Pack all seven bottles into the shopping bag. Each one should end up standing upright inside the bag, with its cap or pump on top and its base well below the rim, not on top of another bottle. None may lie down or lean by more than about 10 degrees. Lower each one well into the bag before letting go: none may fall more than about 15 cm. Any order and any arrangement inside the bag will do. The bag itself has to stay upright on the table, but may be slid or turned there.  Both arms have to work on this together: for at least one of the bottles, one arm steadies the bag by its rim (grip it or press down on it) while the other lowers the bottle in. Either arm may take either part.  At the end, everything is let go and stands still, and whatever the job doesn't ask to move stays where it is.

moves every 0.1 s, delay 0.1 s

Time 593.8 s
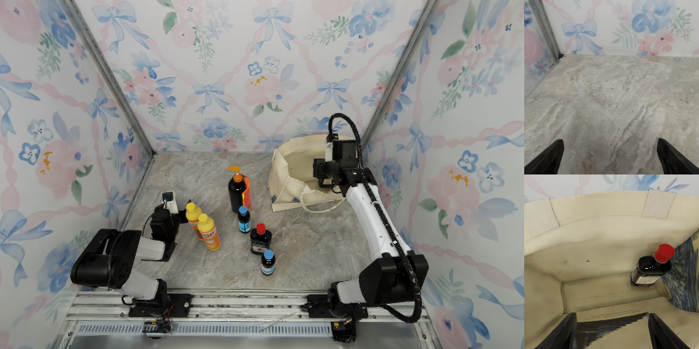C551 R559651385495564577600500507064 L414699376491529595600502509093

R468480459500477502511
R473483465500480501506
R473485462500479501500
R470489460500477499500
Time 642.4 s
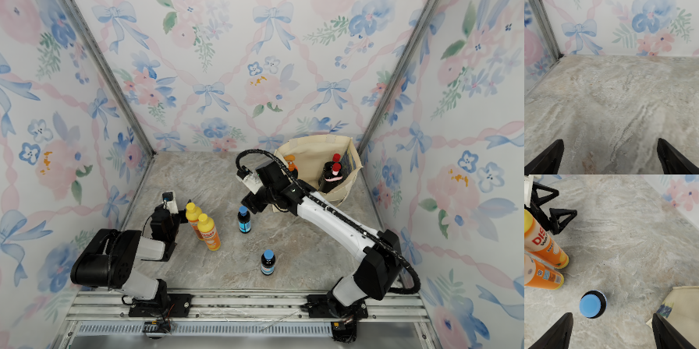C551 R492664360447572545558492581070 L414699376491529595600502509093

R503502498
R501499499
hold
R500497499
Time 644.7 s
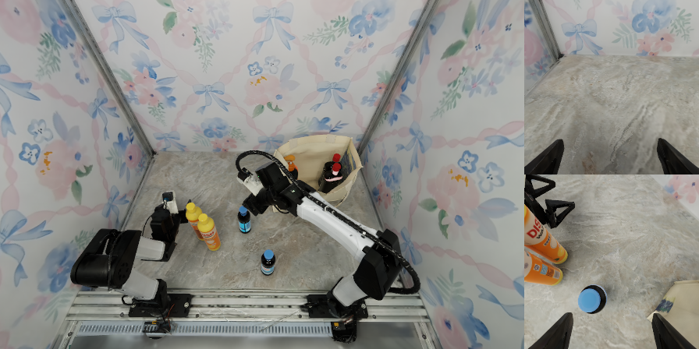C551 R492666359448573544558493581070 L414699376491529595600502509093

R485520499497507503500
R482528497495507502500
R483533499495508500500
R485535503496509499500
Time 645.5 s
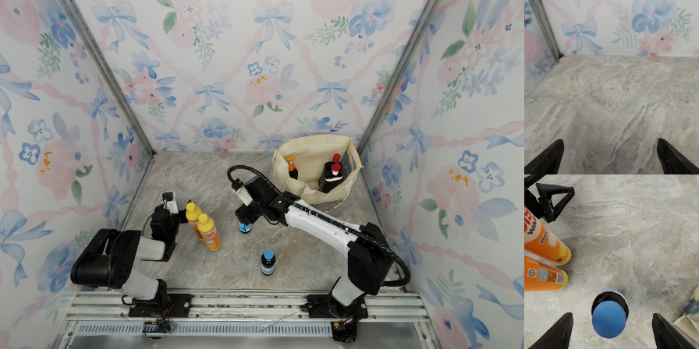C551 R486679355451576542564499577067 L414699376491529595600502509093

R497512503498503498490
R497509503499503499500
R498510502499503498500
R498510503499503498500
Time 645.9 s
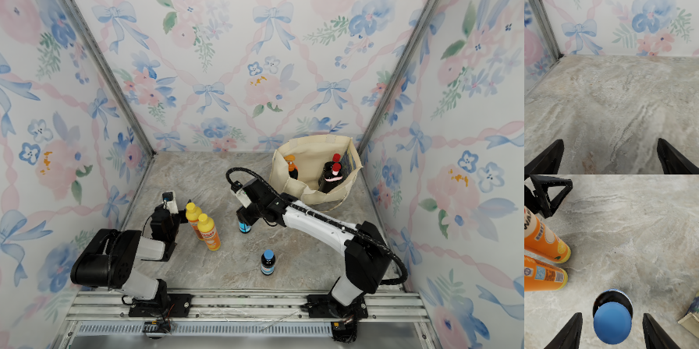C551 R485681355452577542565499576053 L414699376491529595600502509093

R498509502499502498460
R499506502499501499460
R499501501500501500465
R500501501500500500470
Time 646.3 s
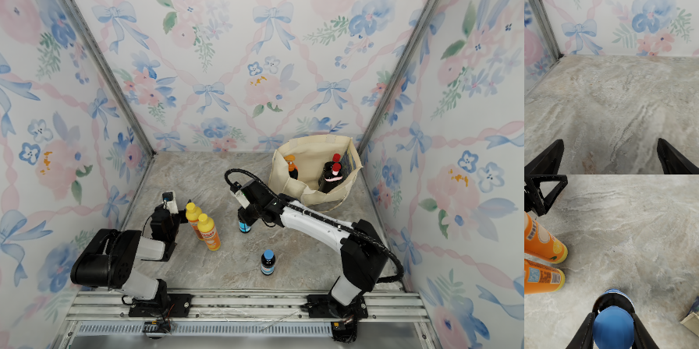C551 R485683356453578542566499575030 L414699376491529595600502509093

R500501500500500500470
R500501500500500500470
R500486500
R500470500
R500456500
R499442501
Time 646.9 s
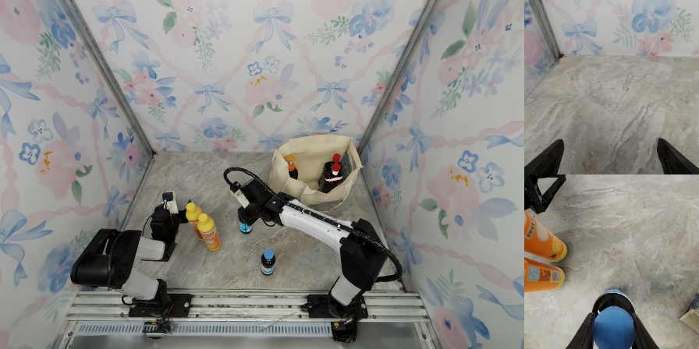C551 R485683355456580540566499575030 L414699376491529595600502509093

R497432503503500504490
R497431502504500504490
R499450500503500503490
R501469498502499502490
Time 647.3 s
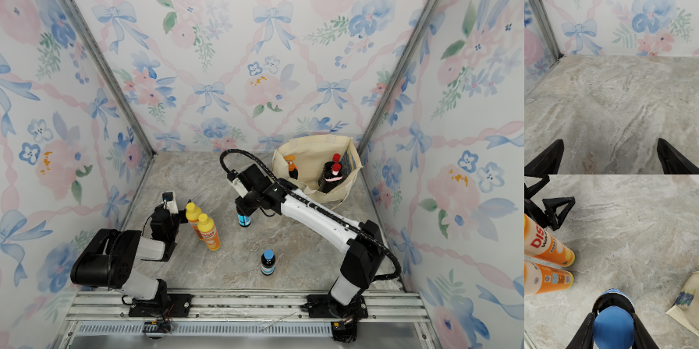C551 R484667357455580541566499575030 L414699376491529595600502509093

R502484497
R500486498
R498481501503499504490
R496478502505499506490
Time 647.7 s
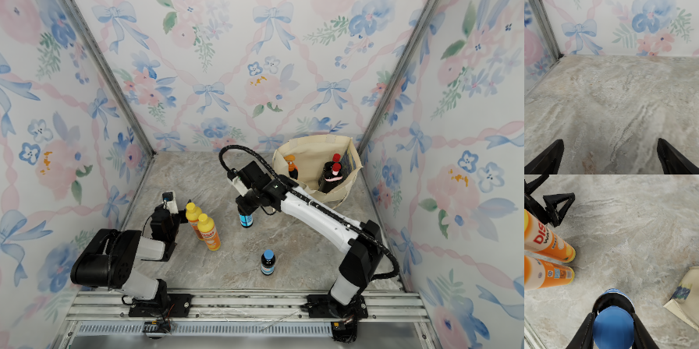C551 R486667355458582539567499575030 L414699376491529595600502509093

R496477503505499506490
R496479503505499505490
R497481503505499505490
R498485502504500504490
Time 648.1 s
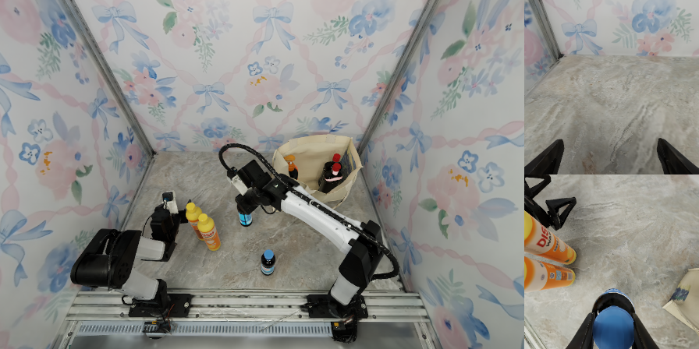C551 R485665356457581540567499575030 L414699376491529595600502509093

R500490500503500503490
R500493500
R500497500
hold
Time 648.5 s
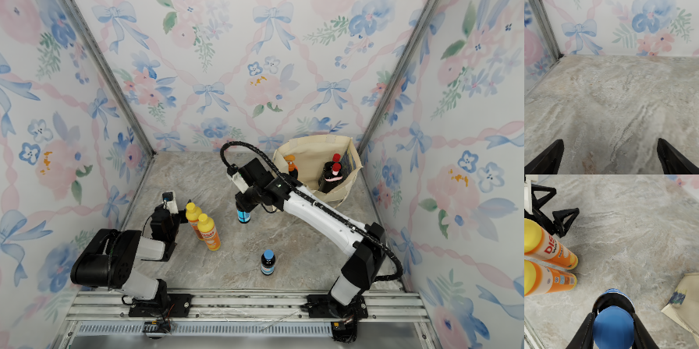C551 R485661356454578542567499575030 L414699376491529595600502509093

R500503500
R500504500
R500504499
R500504499
R500504499
R500504499
R500504499
R500504499
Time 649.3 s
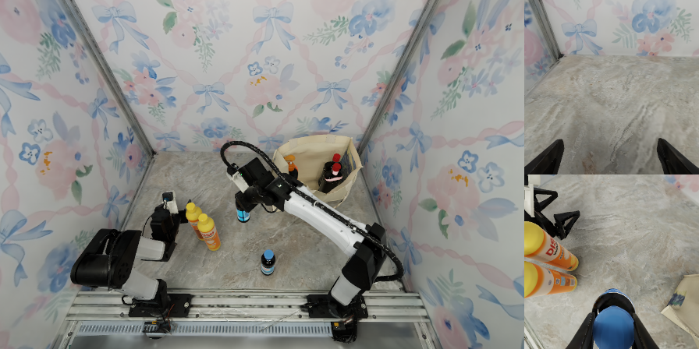C551 R485660356454578543567499575030 L414699376491529595600502509093

R500503499
hold
hold
hold
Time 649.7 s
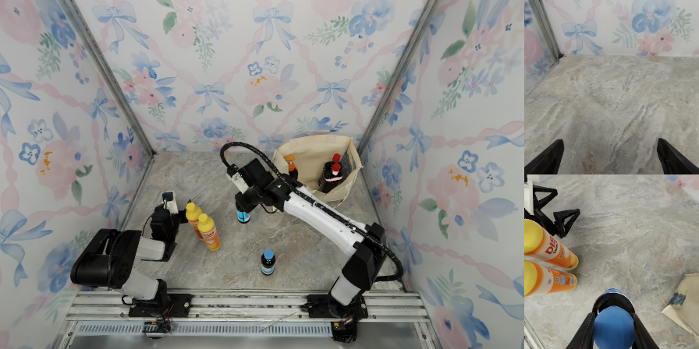C551 R485661356454578542566499575030 L414699376491529595600502509093

R510494498498500498490
R520488496496500497490
R530469500498502499490
R536448504501503502490
R540430511506504507490
R540422511509504509490
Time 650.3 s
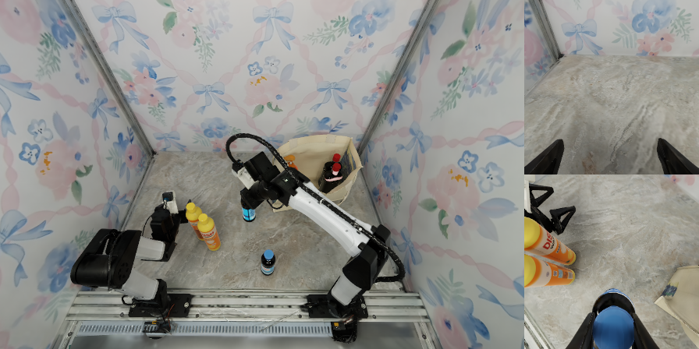C551 R491654357455579542568499573030 L414699376491529595600502509093

R539425510510503510490
R538431509510502509490
R538436510511500509490
R538438511513500508490
